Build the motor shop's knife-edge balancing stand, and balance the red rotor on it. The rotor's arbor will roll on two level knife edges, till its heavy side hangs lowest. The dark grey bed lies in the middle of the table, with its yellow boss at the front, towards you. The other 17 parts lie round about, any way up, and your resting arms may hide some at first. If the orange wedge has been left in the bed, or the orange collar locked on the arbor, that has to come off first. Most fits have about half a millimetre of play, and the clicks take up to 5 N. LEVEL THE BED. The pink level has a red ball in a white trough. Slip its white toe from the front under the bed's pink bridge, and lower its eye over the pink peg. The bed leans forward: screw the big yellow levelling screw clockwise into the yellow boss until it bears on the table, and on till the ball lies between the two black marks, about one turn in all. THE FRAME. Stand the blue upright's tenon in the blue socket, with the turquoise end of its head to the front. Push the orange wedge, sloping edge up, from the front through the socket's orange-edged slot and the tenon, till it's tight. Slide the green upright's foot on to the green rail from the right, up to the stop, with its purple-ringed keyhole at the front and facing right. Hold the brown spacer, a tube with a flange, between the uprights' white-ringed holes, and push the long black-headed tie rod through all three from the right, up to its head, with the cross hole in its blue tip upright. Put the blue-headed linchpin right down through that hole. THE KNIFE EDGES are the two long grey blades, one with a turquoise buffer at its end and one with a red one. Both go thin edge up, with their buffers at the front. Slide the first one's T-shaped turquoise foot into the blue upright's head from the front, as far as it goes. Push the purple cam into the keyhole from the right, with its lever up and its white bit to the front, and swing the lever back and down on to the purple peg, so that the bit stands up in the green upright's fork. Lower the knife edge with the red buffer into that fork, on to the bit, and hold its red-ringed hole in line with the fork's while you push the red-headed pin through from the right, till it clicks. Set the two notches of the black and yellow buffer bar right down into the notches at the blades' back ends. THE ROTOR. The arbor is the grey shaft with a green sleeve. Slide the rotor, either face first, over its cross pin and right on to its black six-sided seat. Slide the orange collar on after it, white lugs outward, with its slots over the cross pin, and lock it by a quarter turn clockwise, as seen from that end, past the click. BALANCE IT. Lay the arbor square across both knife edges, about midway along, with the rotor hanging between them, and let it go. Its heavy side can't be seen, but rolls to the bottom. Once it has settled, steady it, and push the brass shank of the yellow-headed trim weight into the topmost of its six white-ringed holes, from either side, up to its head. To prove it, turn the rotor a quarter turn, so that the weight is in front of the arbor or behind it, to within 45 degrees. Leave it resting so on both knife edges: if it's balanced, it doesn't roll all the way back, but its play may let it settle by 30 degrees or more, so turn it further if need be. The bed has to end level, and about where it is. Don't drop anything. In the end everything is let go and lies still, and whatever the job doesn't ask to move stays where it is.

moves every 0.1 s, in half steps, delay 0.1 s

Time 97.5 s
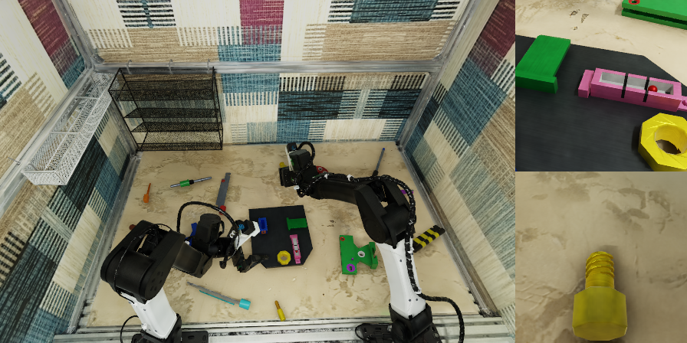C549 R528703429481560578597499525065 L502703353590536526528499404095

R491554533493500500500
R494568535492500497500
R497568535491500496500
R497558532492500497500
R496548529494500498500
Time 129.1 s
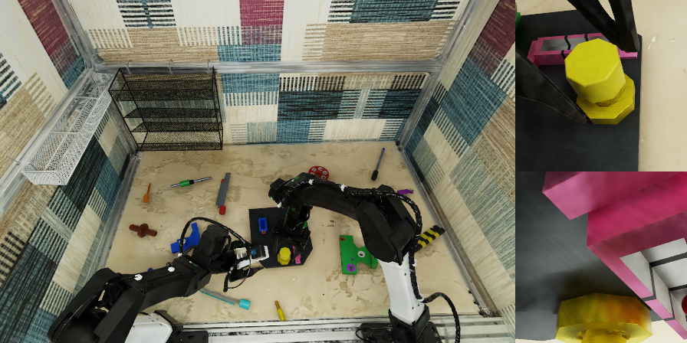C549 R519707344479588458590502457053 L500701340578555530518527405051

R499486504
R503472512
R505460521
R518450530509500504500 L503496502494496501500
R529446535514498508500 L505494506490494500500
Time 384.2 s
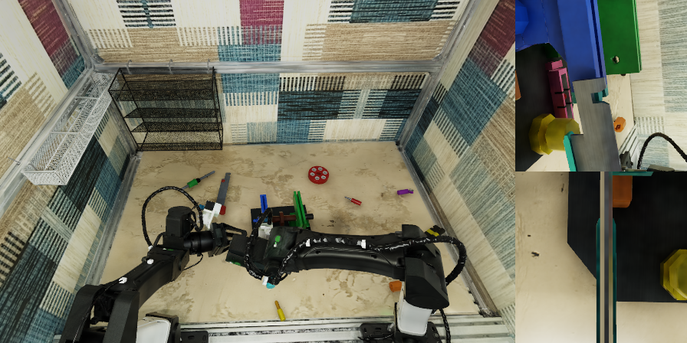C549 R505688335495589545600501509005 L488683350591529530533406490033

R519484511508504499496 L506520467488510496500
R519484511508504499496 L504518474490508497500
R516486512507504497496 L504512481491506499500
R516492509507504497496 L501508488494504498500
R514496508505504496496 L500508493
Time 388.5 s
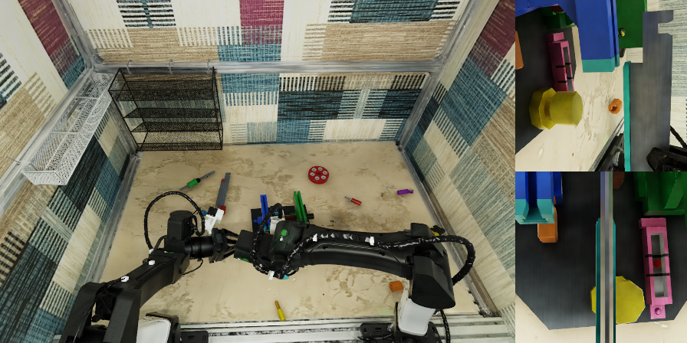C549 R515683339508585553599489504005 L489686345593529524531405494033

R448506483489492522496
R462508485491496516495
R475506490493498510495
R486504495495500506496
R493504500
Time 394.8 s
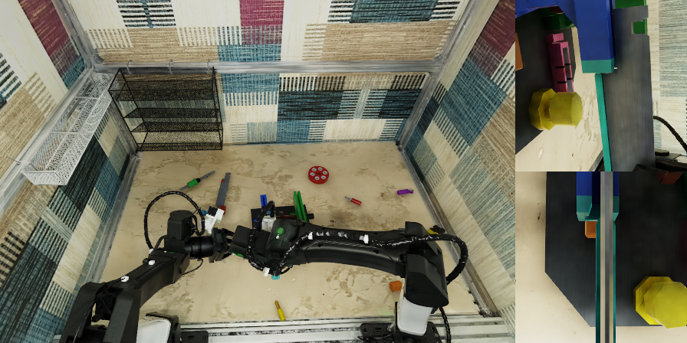C549 R508685340500587549600495508005 L489686346593529524531405494033

R495498486499502504495
R496498485
R496498485
R496498485
R496498485
R496498485
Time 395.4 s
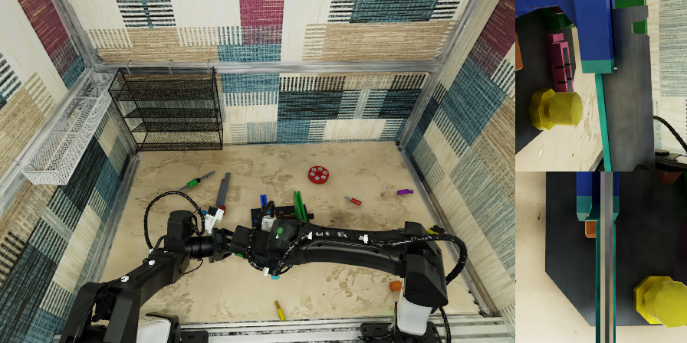C549 R508685340500587549600495508005 L489686346593529524531405494033

R498498486
R500498490
R500498490
R501498491
R506498492
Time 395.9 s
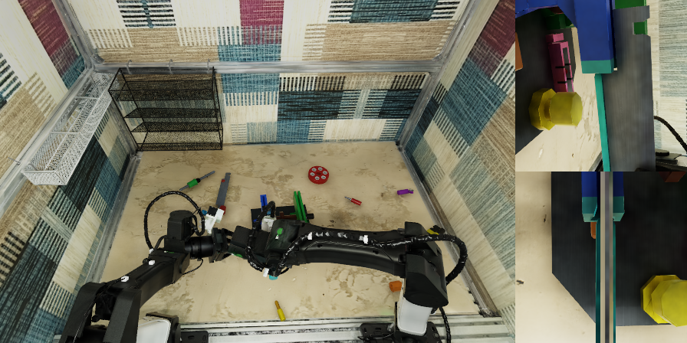C549 R507685339499587549600498506005 L489686346593529524531405494033

R507498493
R508500496
R510500497
R510500497
R507498497
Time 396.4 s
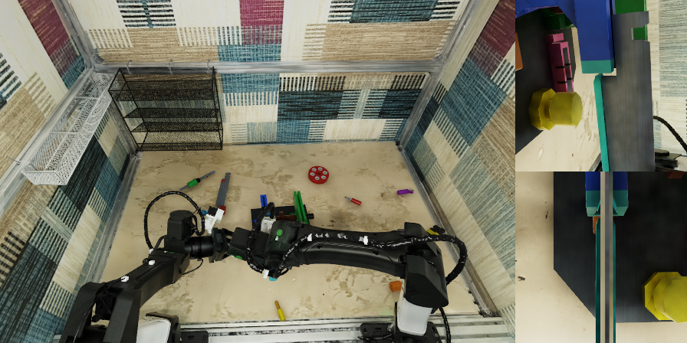C549 R507685339499587549600497507005 L489686346593529524531405494033

R506498499
R506498499
R504498498
R504498498
hold
hold
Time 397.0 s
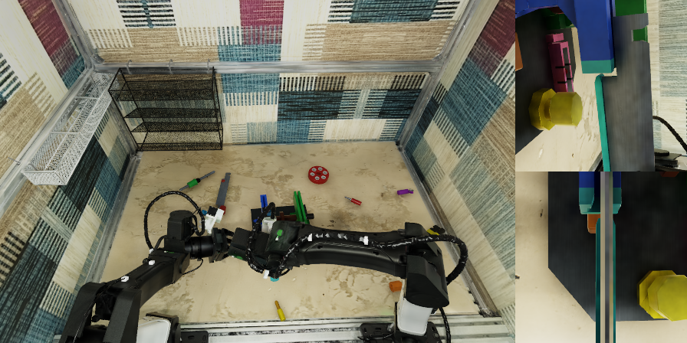C549 R508685339500587549600496507005 L489686346593529524531405494033

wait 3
R497498500
R496498502
R495498504
R492498504
R492498504
R491498506
R491498506
R491498506
R491498506
R491498506
R491498506
R494500505
R496504502
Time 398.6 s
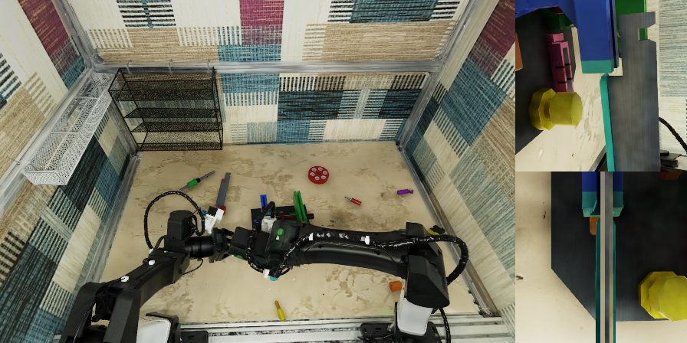C549 R508684339499587549600497507005 L489686346593529524531405494033

R499508502
R497508500
R498508499
R498506499
hold
hold
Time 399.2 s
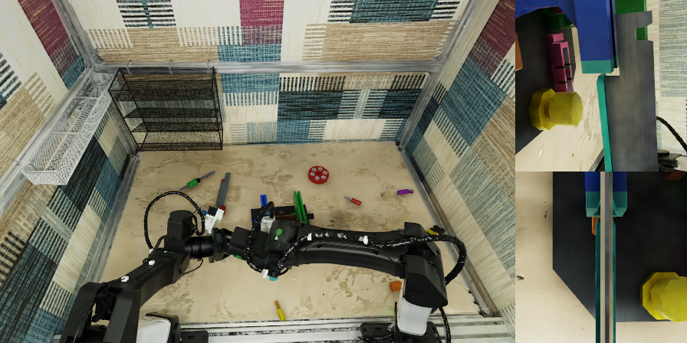C549 R507685339499587549600497507005 L489686346593529524531405494033

hold
R500502500
R500502503
R501502506
R502502511
R501502516
R502502518
R501500513
R498500506
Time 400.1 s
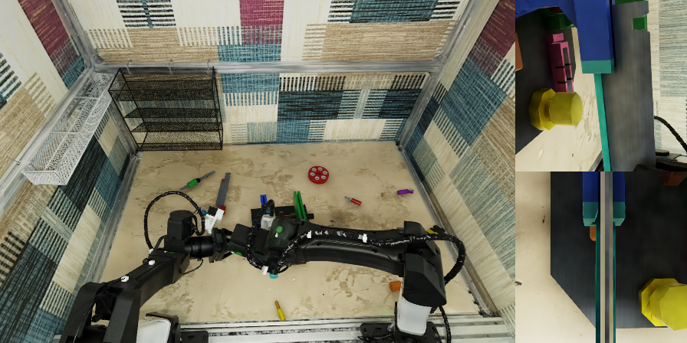C549 R507685340499587549600497507005 L489686346593529524531405494033

R499498504
R499498504
R499498504
R499498504
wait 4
R499500504500500500508
R500500510
R498500516
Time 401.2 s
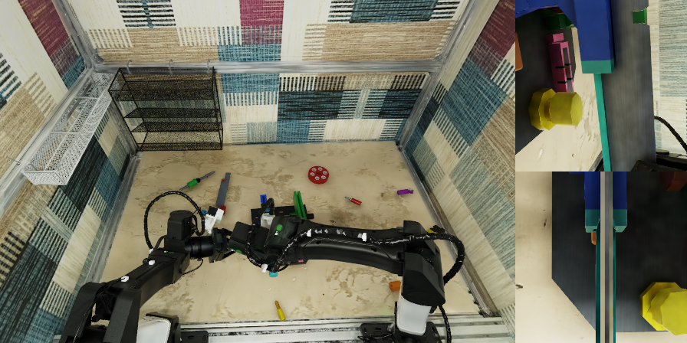C549 R507685341499587549600497507005 L489686346593529524531405494033

R498500520
R498500523
R500500524
R500500524
R498500526
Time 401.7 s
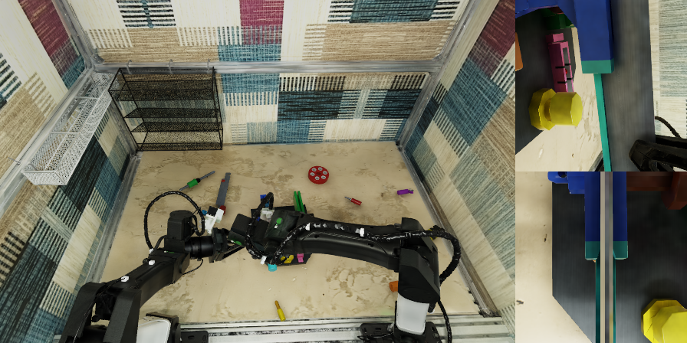C549 R507685345499588548600497507005 L489686346593529524531405494033

R498500530
R498502538
R497502545
R495502551506502502500
R495502551509502501500
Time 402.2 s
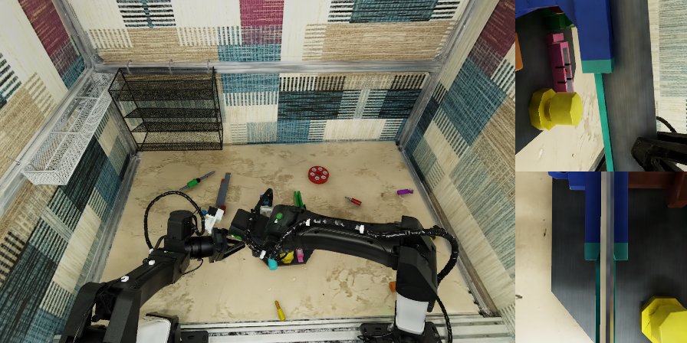C549 R507685345499590544600497509005 L489686346593529524531405494033

R493502557512504504500
R493502561515504503500
R492500563515506503500
R495496548513504502500
R498496530510502500500
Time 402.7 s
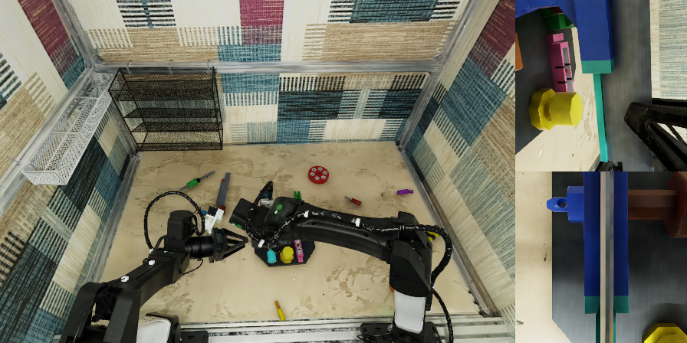C549 R506685352498590544600498508005 L489686346593529524531405494033

R500496524508500499500
R498496523510502500500
R499496522509502501500
R499496522509502501500
R498496520509502501500
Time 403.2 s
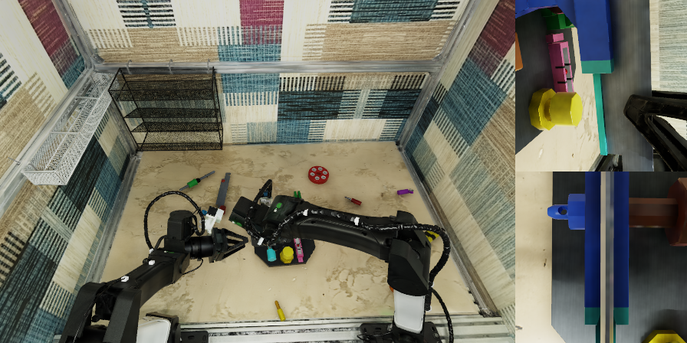C549 R506685353498590544600497509005 L489686346593529524531405494033

R498496520509504501500
R499496519509504501500
R499496519509504501500
R498496516507504500500
R499496514507502500500
R500496510506502499500
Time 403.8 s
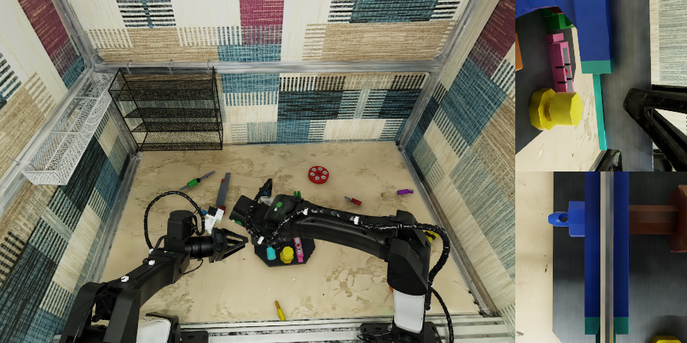C549 R506685354498589545600498509005 L489686346593529524531405494033

R500498507
hold
R501498496
R502498494
R502498494
